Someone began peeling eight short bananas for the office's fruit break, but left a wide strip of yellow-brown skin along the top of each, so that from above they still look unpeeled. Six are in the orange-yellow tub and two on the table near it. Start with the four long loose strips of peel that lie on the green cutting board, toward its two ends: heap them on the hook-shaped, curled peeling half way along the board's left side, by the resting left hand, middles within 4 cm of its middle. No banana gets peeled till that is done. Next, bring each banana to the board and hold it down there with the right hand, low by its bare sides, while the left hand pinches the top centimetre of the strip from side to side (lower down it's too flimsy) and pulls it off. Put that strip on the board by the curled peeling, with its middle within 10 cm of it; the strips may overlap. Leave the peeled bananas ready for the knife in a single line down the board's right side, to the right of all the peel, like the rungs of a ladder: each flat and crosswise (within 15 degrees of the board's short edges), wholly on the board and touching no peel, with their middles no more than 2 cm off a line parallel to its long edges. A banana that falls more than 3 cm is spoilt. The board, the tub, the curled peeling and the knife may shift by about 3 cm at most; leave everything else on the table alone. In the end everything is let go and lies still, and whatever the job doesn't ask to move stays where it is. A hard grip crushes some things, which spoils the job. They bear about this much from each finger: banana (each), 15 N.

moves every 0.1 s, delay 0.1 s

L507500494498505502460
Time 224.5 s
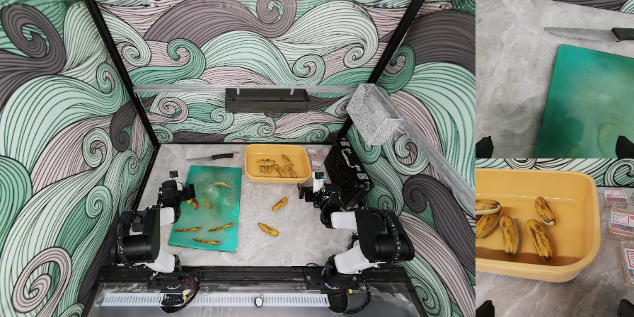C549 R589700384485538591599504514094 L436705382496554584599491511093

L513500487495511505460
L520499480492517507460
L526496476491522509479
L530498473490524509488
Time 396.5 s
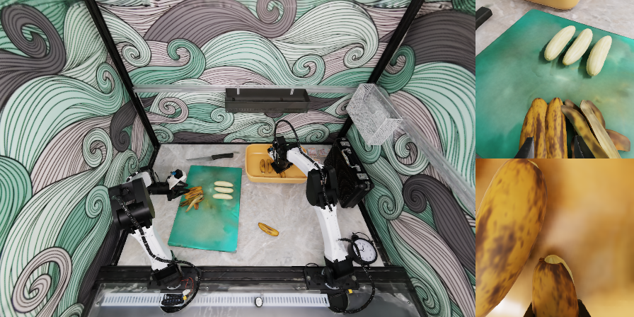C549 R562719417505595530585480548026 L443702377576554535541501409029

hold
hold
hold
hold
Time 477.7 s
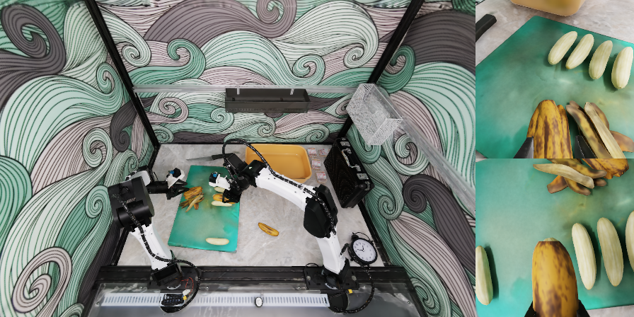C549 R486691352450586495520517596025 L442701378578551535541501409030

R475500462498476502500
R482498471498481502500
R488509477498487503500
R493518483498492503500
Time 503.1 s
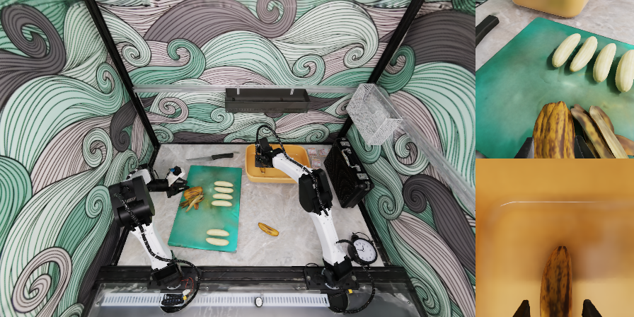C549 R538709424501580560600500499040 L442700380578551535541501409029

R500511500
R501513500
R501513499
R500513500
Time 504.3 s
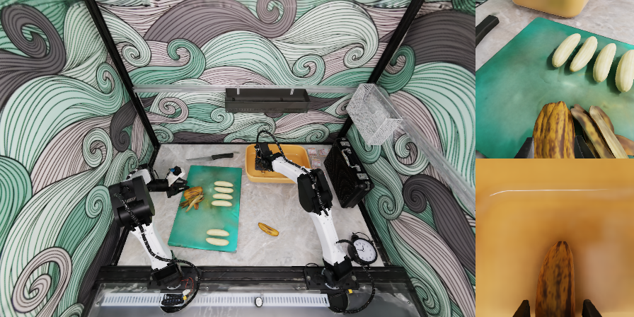C549 R538715424500580561600501498040 L442700380578551535541501409029

R500516498
R499513499
R500512499
R500512499
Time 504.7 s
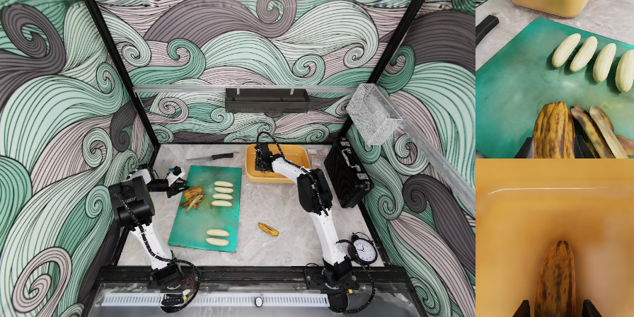C549 R538716424500579561600502498040 L442700380578551535541501409029

R500512498
R501512498
R501512499
R501512498
R501512498
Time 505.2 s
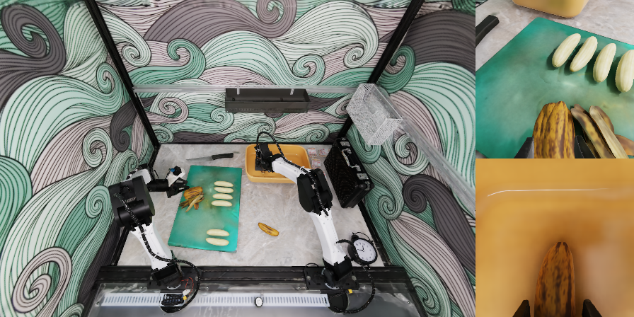C549 R538716424501579561600501498040 L442700380578551535541501409029

R501509499
R501505499
hold
hold
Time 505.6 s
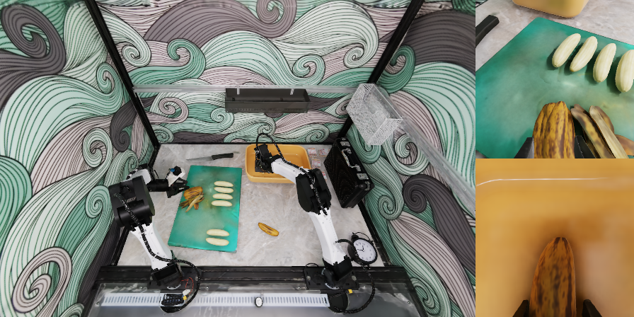C549 R539719424501580560600500497040 L442700380578551535541501409029

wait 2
R500499500500500500495
R500499500500500500495
R500499500500500500495
R500499500500500500495
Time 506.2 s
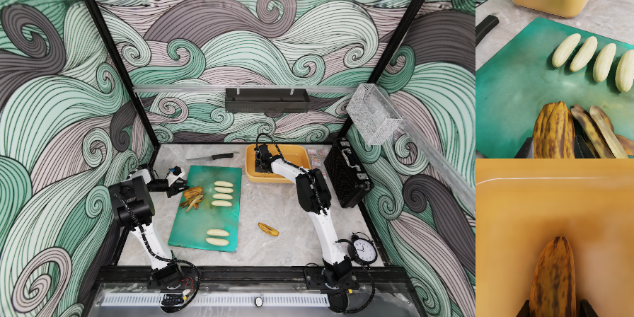C549 R539719423501580560600500497034 L442700380578551535541501409029

R500499500500500500495
R500499500500500500495
R500499500500500500495
R500499500500500500495
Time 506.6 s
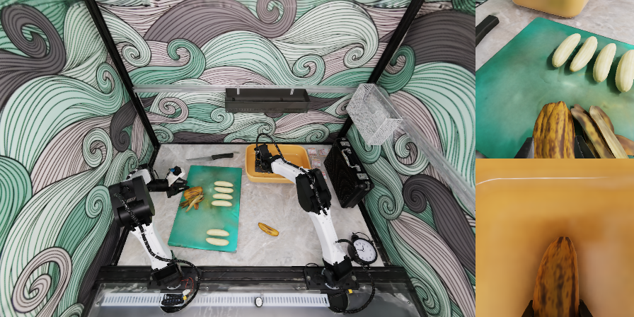C549 R539719423501580560600500497027 L442700380578551535541501409029

hold
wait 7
R500490502
R500481503
R500468505
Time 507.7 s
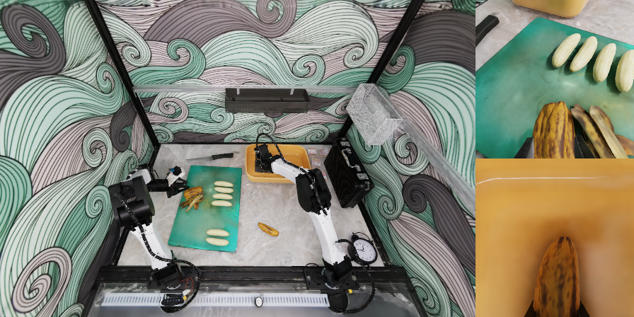C549 R539718423502581559600500497026 L442700380578551535541501409029

R499457508
R498449508
R499447506
R501449504
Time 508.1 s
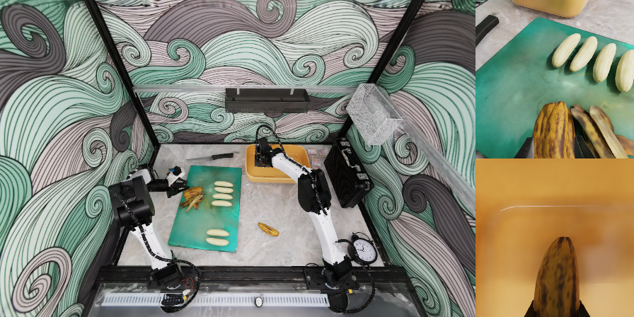C549 R537704426501579561600501497026 L442700380578551535541501409029

R498457495498496499500
R494468486496493498500
R486486472494485497500
R479488465496478498500
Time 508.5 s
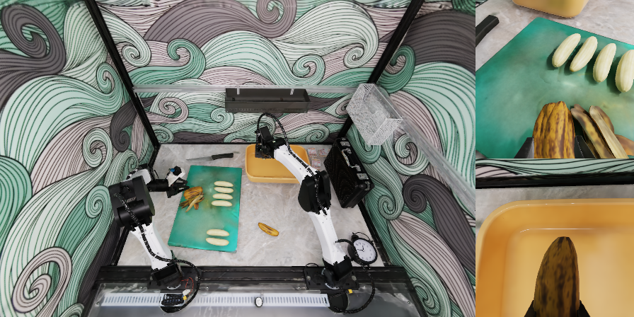C549 R537694426500580560600500500026 L442700380578551535541501409029

R469484459499474500500
R461473460504472504500
R463465476508477507500
R463466478508477507500
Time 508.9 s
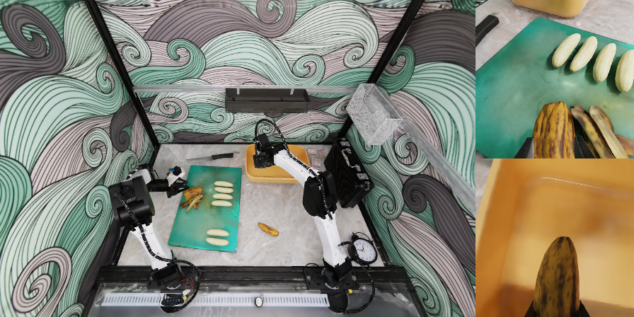C549 R531697411491585552597497522026 L442700380578551535541501409029

R464470477508476507500
R470476478506479505500
R467476473505477505500
R464473472506476506500
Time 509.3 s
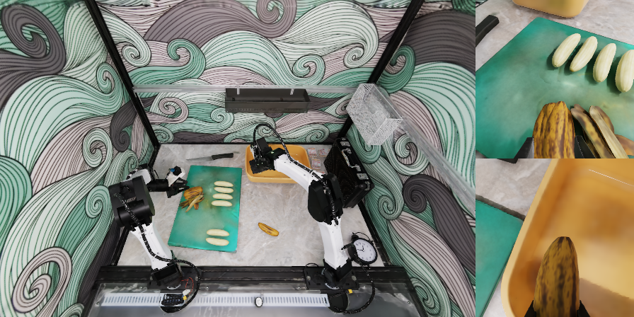C549 R525696404480584550592498539026 L442700380578551535541501409029

R470474475506479506500
R467474472505478506500
R465474470506476507500
R470476474505479507500
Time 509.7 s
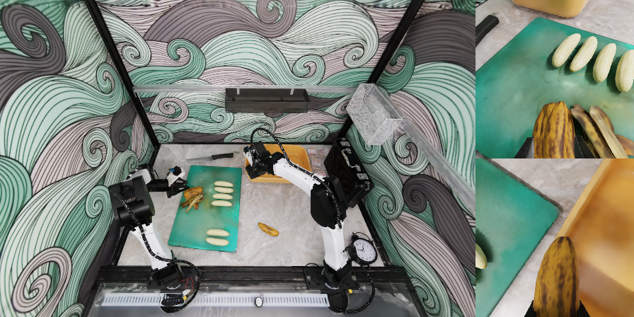C549 R518696395471584546583499555026 L442700380578551535541501409029

R468477470504477506500
R466476468505476507500
R471477472505479506500
R469477467504477506500
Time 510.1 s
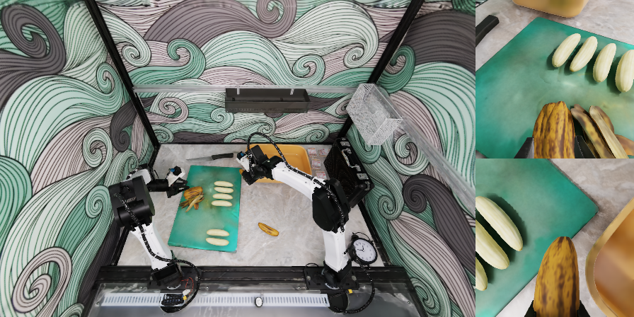C549 R511696386462584539572500570026 L442700380578551535541501409029

R466476467504476507500
R472477471504479507500
R470478466503477507500
R468478463503476507500
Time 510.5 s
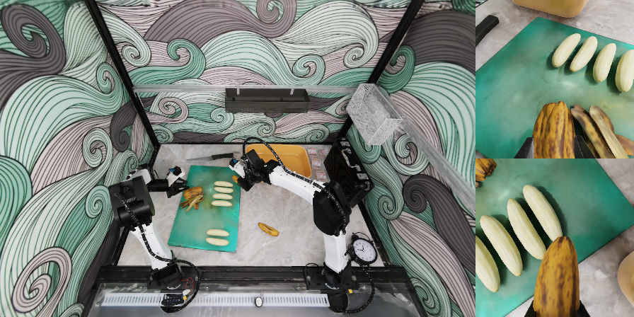C549 R505695378455584531558501581026 L442700380578551535541501409029

R472478468503479507500
R471479463502477506500
R471479461502476506500
R476479466502479506500
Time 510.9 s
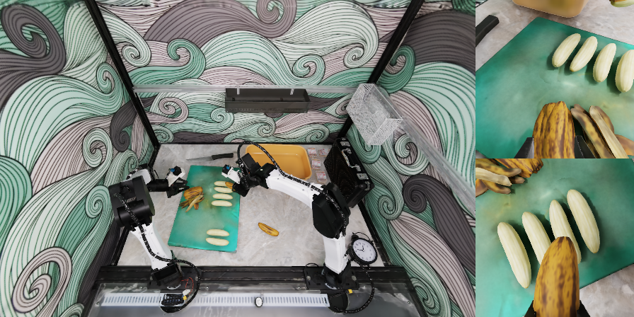C549 R497695369449583523542501591026 L442700380578551535541501409029

R473479462501477506500
R471479460501476506500
R475479465501479506500
R472479463501477506500
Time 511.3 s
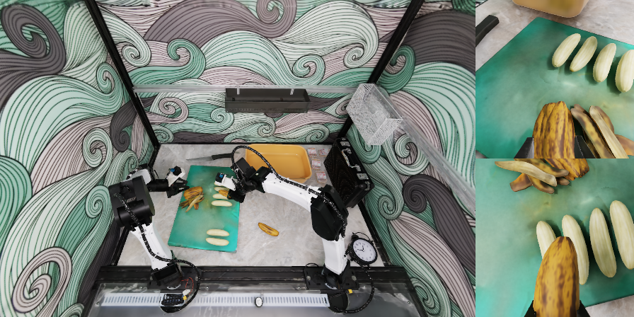C549 R491695359446583513525501597026 L442700380578551535541501409029

R470480461500475506500
R474482468500479506500
R475492466499476505500
R478505465498474503500
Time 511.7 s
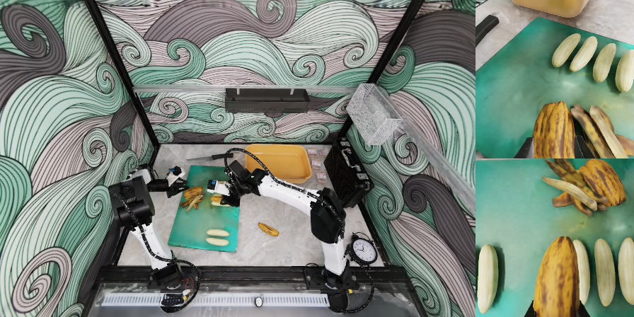C549 R485690351442581504507500600026 L442700380578551535541501409029

R481520469497479502500
R483530472497485503500
R487527478498490504500
R491532485498493505500
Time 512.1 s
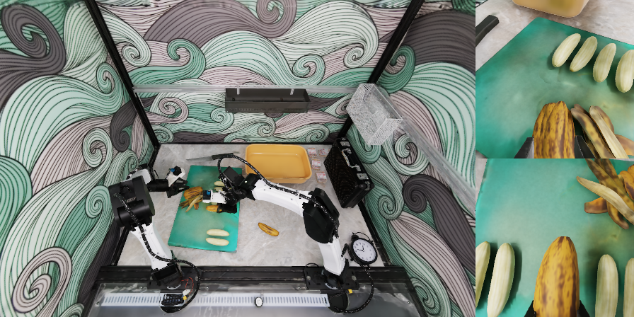C549 R482700344444583495493502600026 L442700380578551535541501409029

R491534491499494506500
R491529494499495506500
R490522494499495506500
R490513495499496506500
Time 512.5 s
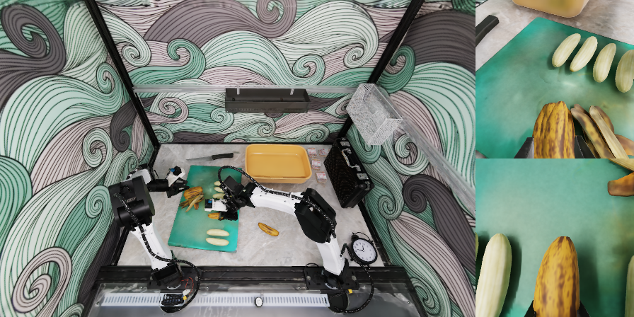C549 R483711343445583494492502600026 L442700380578551535541501409029

R491508494500496507500
R493509493499496506500
R494511492498496505500
R494510492498496504500
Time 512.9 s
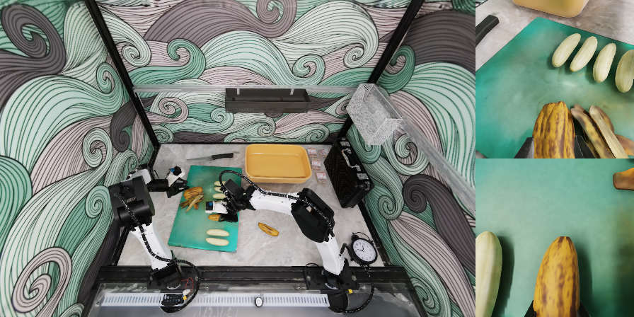C549 R482715343443582495492501600026 L442700380578551535541501409029

R494507493498496504500
R494503492498496504500
R494500492498496504500
R494499492498496504500
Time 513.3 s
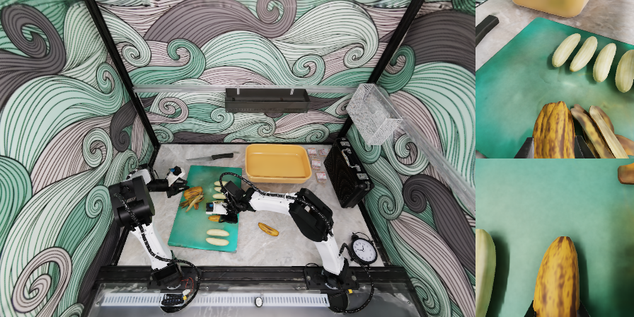C549 R482717343443582495492500600026 L442700380578551535541501409029

R495499492497496503500
R495500491497496503500
R496500492497496503500
R497500494498497502500
